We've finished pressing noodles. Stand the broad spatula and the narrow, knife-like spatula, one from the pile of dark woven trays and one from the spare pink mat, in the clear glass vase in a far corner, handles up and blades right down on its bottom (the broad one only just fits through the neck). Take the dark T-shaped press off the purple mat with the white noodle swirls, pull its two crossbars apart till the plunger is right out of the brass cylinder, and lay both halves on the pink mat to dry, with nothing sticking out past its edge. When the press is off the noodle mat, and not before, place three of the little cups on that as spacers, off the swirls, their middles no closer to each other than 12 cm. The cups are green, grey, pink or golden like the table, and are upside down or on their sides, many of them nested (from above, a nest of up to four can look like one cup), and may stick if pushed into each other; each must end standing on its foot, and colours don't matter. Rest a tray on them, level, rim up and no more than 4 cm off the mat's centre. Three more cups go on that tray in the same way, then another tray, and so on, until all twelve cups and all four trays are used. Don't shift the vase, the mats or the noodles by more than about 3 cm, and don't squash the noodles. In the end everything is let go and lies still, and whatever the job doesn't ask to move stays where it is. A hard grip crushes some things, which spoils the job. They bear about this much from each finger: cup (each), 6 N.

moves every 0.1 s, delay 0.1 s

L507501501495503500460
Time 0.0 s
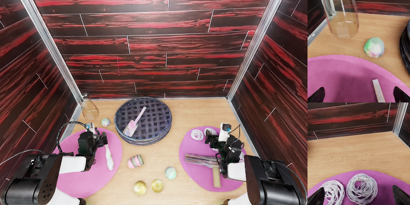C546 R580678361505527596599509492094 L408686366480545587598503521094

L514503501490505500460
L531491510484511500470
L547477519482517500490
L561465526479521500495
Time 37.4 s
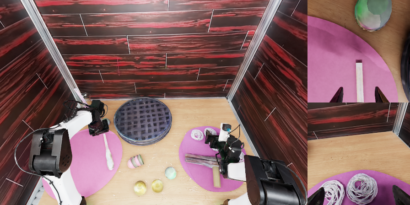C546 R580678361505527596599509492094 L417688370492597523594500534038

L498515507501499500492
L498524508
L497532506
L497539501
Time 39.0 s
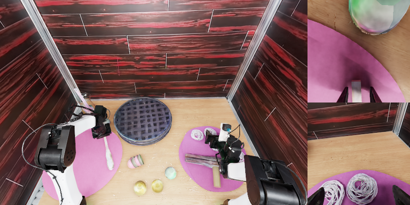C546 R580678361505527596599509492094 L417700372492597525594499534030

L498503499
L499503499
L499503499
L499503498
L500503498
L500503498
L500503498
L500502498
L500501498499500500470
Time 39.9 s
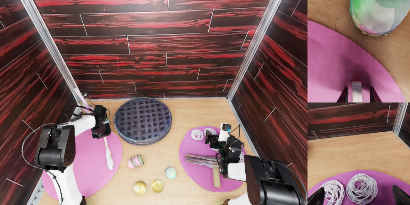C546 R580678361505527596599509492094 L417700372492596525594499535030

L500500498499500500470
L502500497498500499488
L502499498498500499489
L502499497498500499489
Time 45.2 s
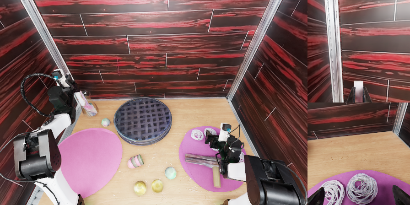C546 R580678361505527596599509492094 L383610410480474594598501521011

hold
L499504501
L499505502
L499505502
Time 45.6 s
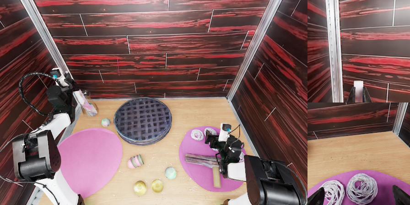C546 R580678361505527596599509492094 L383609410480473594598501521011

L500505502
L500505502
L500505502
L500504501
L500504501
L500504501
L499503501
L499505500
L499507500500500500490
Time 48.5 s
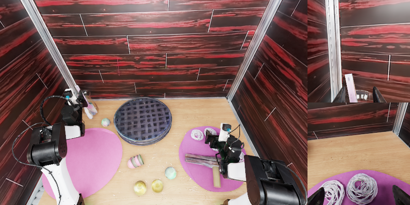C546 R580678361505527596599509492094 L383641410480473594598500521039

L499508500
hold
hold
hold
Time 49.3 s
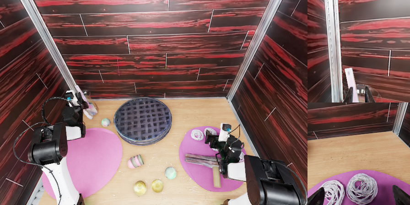C546 R580678361505527596599509492094 L383642410480474595598501521006

L500500500500500500494
L500501500500500500494
L500501500500500500494
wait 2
L500499499
L501498497
L503494493
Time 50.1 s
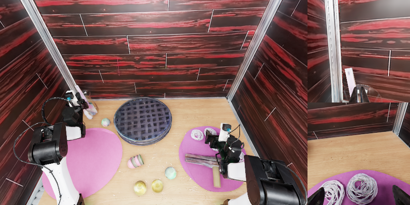C546 R580678361505527596599509492094 L383642409480474594598501521006

L505491489499500499494
L505484487497500499494
L506477486496500499494
L506466487496500499494
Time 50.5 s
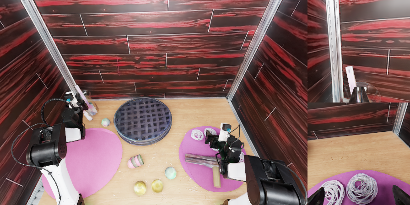C546 R580678361505527596599509492094 L384642406480477595598501521006

L506456487497500499494
L505450489497500499494
L504450492497500499494
L503449498496500499494
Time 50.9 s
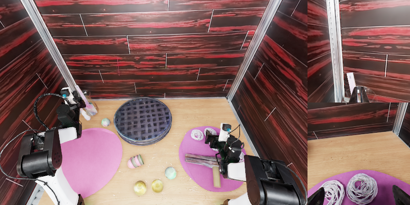C546 R580678361505527596599509492094 L385631403480480596598501521006

L502446502497500499494
L501442503497500499494
L502441503497500499494
L502440502497500499494
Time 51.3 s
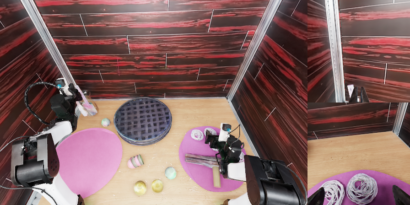C546 R580678361505527596599509492094 L384618405479484597598501521006

L502440501497500499494
L502442501
L502443502
L501448504
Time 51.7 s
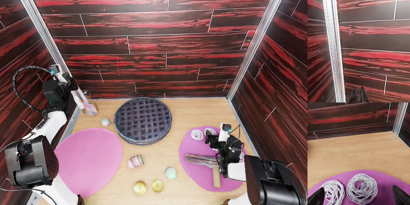C546 R580678361505527596599509492094 L383602408479485597598502521006

L501457507
L501474508499500498494
L501488508498500498494
L501496504498500498494
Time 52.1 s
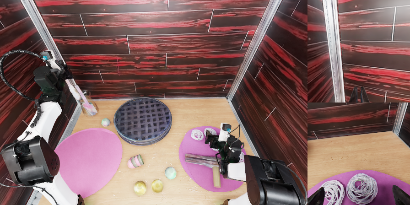C546 R580678361505527596599509492094 L383591411479484596598502521006

L502493501
L502488498
L503484496
L503483496
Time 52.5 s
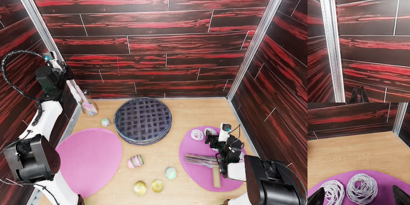C546 R580678361505527596599509492094 L383594412479487597598502521006

L503484496
L502485496
L501490497
L500495497
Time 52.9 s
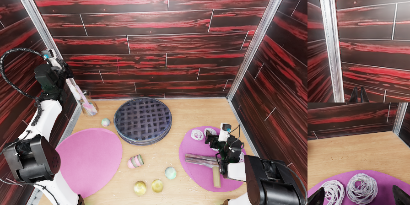C546 R580678361505527596599509492094 L383590411479485597598501521006

L500497498
L501497498
L501497498
L501497498
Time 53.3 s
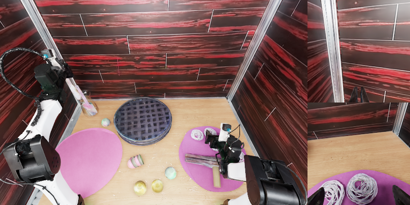C546 R580678361505527596599509492094 L383591411479485597598501521006

L501497498
L500497498
L500497498
L500497498
L500497498
L500497498
L500497498
L501497498
L501497498
L500498499
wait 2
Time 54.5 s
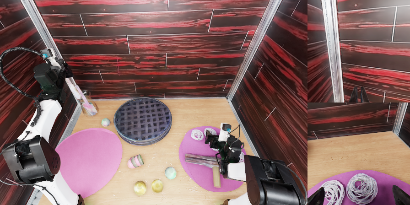C546 R580678361505527596599509492094 L384590411479484597598501521006

hold
L499503505499500500494
L498504509498500500494
L496506518497500500494
L493510528496500499494
L490520540493500499494
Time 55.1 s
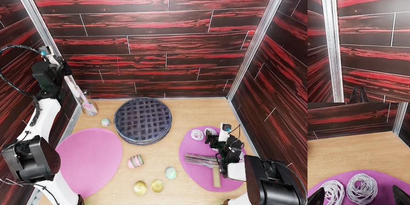C546 R580678361505527596599509492094 L383584412479481596598501521006

L488531547490500498494
L489531546491500498494
L490527542493501498494
L492526533494501499494
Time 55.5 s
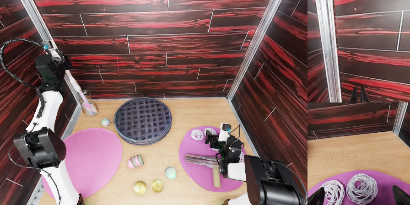C546 R580678361505527596599509492094 L381585424479483596598501521006

L494527526495501499494
L495532519495500499494
L496535515495500499494
L496537514496500499494
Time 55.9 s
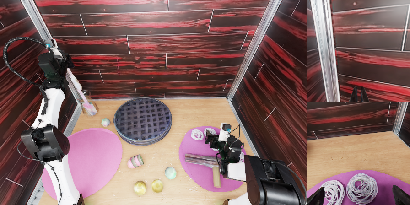C546 R580678361505527596599509492094 L380587427479483596598501521006

L496541513496500499494
L497538511
L498531508
L499524506
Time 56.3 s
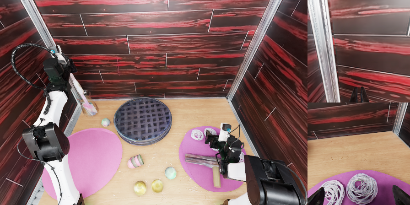C546 R580678361505527596599509492094 L379598430479489597598501521006

L499519504
L499514503501500500494
L500510502
L500505501
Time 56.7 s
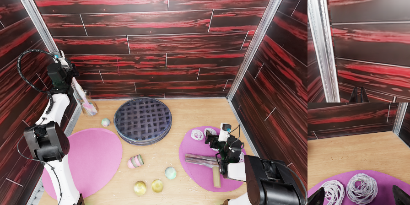C546 R580678361505527596599509492094 L379603431479489597598501521006

L500504501
L500504501
L500504501
L500504501
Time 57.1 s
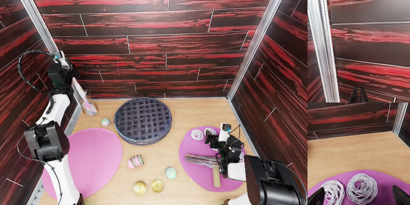C546 R580678361505527596599509492094 L379603431479488597598501521006

L500503501
hold
hold
L500502501
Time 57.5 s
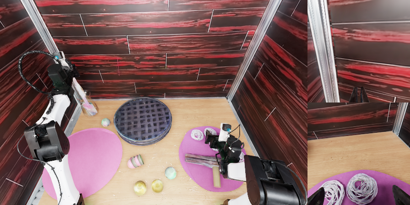C546 R580678361505527596599509492094 L379603431479488597598501521006

L500502501
L500503501
L500502501
L500503501
L500502501
L500502501
L500502501
L500502501
L500502501
L500502501
L500502501
L500502501
L499502501
L499502501
L499502501
hold
L500504501
L499507501
L499515503498501500494
L499522504
L499529505497501500494
L498532506497500500494
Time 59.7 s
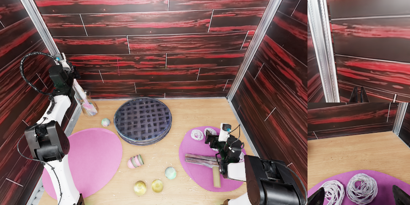C546 R580678361505527596599509492094 L379608431479490597598501521006

L498534506497500500494
L498535507496501500494
L498536507496501499494
L498535507496500499494
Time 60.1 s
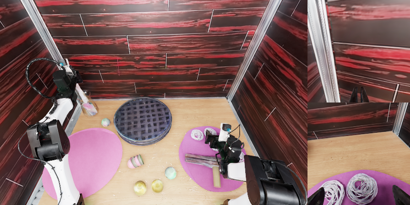C546 R580678361505527596599509492094 L379618432479495598598500521006

L498535507496500499494
L498534506496501499494
L498533505496501500494
L499533504497501500494
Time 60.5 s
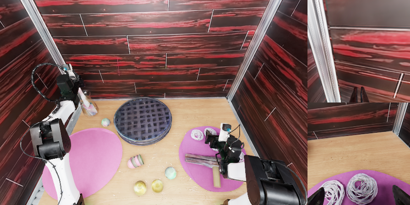C546 R580678361505527596599509492094 L379627434479500598598500521006

L499531503
L499530503499500500494
L499528502499500500494
L499527501
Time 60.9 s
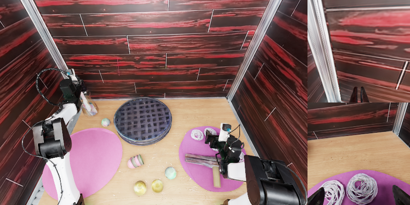C546 R580678361505527596599509492094 L378636434479503598598500521006

L500521501499501500494
L499517501
L499511501
L500508501
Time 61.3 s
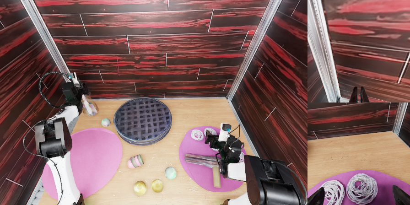C546 R580678361505527596599509492094 L378640434479504598598500521006

L500507501
L499508501
L499508501
L500508501
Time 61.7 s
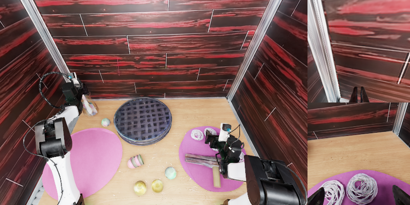C546 R580678361505527596599509492094 L378640434479503598598500521006

L499508501
L499506500
L500502500500500501518
L501499500500500501518
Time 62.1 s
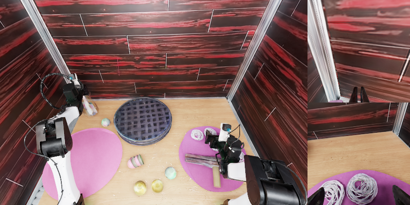C546 R580678361505527596599509492094 L378643434479504598598500521009

L501498500500500501515
hold
hold
hold
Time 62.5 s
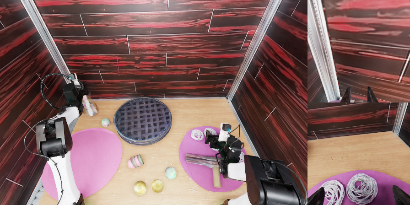C546 R580678361505527596599509492094 L378642434479504598598500521023

hold
L501498496
L501496493501500500500
L503495483
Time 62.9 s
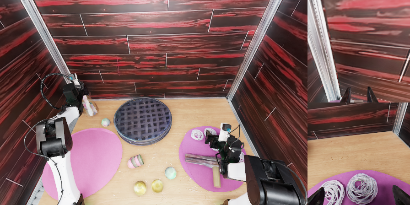C546 R580678361505527596599509492094 L378644434479505598598501521024

L504487475
L507479464504500501540
L508468458507500502540
L509473453507500502540
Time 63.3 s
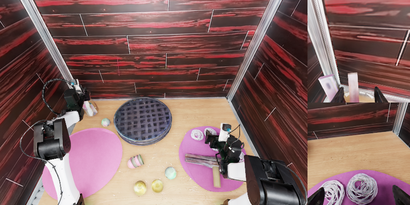C546 R580678361505527596599509492094 L381649425480510598598501520063

L508480452507499501531
L506492459506499501521
L505500465506499501506
L501512478505499501500
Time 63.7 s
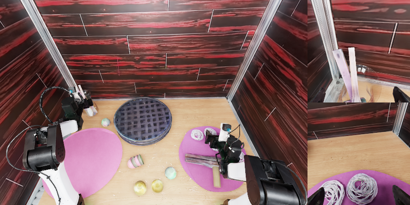C546 R580678361505527596599509492094 L384653411480510598598500520093

L499521486505499501500
L497522494504499501500
L496531498503499501500
L496529499500499500500
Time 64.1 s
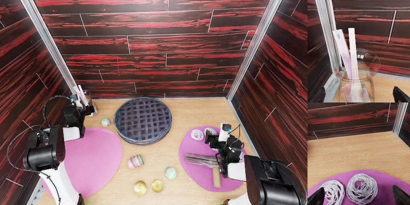C546 R580678361505527596599509492094 L385663408480510598598500520093

L496521498
L496505499
L496496499503499501500
L496496499
